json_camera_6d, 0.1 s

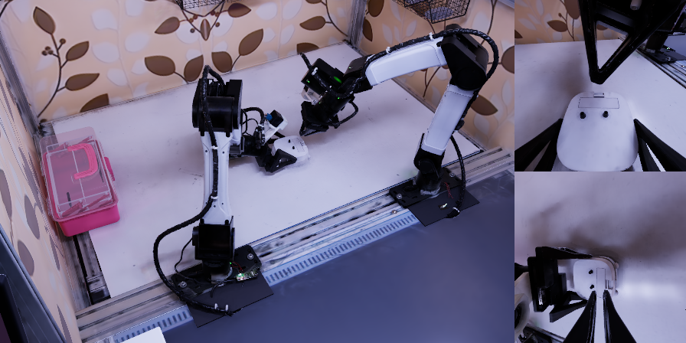R 132 -110 1362, -43 48 76, 89 9 45, 7. L 81 -63 1388, 90 6 44, 29 67 -68, 88. Camera 950, 0 -72 -69
{"right": {"position": [0.132, -0.110, 1.362], "rotation": [-0.146, -0.873, 0.466, 0.890, 0.090, 0.447], "gripper": 0.007}, "left": {"position": [0.081, -0.063, 1.388], "rotation": [0.332, -0.742, -0.583, 0.291, 0.668, -0.685], "gripper": 0.088}}

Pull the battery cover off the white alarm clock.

{"right": {"position": [0.133, -0.099, 1.371], "rotation": [-0.146, -0.872, 0.467, 0.890, 0.090, 0.446], "gripper": 0.008}, "left": {"position": [0.080, -0.059, 1.389], "rotation": [0.345, -0.751, -0.563, 0.299, 0.657, -0.692], "gripper": 0.048}}
